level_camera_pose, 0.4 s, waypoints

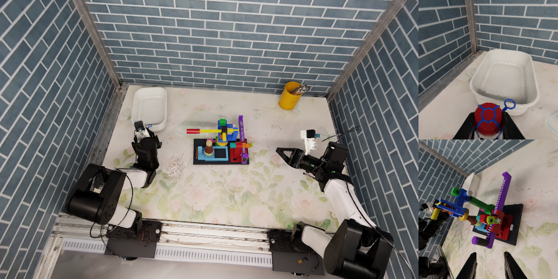R 293 737 386, -71 34 62, 61 73 30, 31. L -257 783 495, -34 23 91, 94 -1 35, 31. Camera 911, 2 86 51, 100 -2 0
R573684347429534562561573530031 L436696374466523591594499535031

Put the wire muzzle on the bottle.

R571684348426523563549583526031 L450695364467524591594501533020
